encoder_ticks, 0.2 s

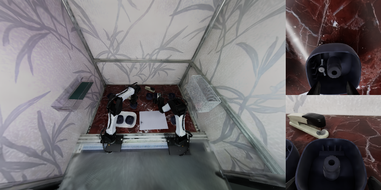R joints 22 125 50 53 18 5, 492 -159 42, 94 5 -35, 6 -100 3, 91. L joints -26 122 101 -70 -6 -96, 374 137 84, 3 8 -100, 94 -34 0, 38. Camera -140 32 867, 63 0 -78, 3 -100 2
2294,3471,2615,2656,2250,2110,91,1756,3437,3201,1254,1985,950,38

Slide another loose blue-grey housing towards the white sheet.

2316,3391,2524,2688,2270,2122,90,1757,3457,3168,1310,1984,957,38
